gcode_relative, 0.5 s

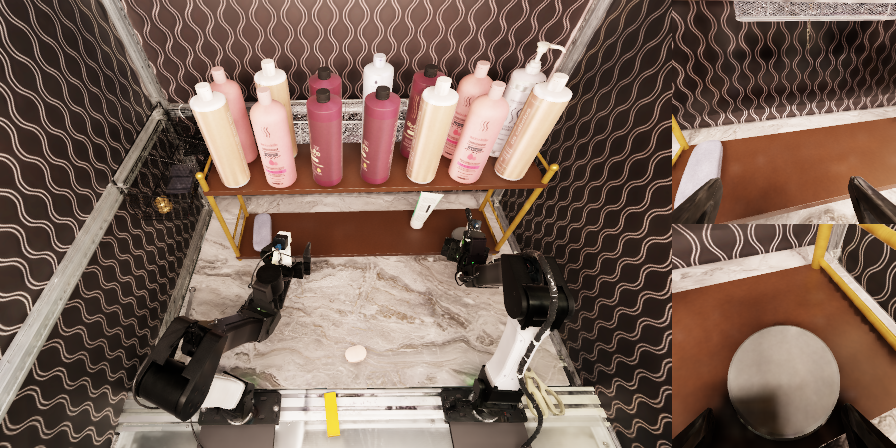R 470 -371 41, 79 -27 -55, -32 -95 0, 92. L 379 183 189, 98 -18 -9, -18 -98 0, 90. Camera -122 51 907, 63 1 -78, -1 -100 -2

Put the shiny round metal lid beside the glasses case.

T1 G91 G1 X20.7 Y-6.5 Z-0.7 A0.2 B-0.2 C0.1 S92.2
T2 G91 G1 X0.0 Y0.0 Z0.0 A0.0 B0.0 C0.0 S90.6
